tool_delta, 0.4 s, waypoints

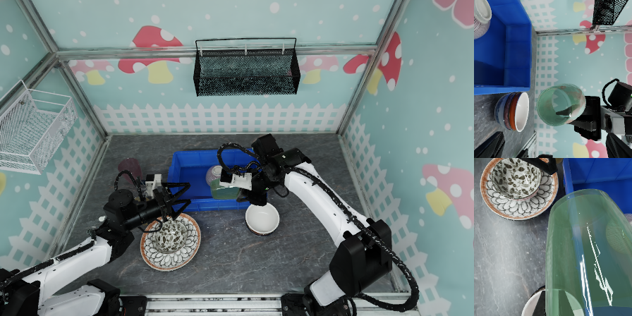R 10 671 395, -57 82 6, 6 -3 100, 10. L -157 668 403, 84 11 54, 13 -99 0, 88. Camera 884, 0 77 64, 100 0 0

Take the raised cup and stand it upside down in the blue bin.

R535490512502517502490 L493512495490501495501
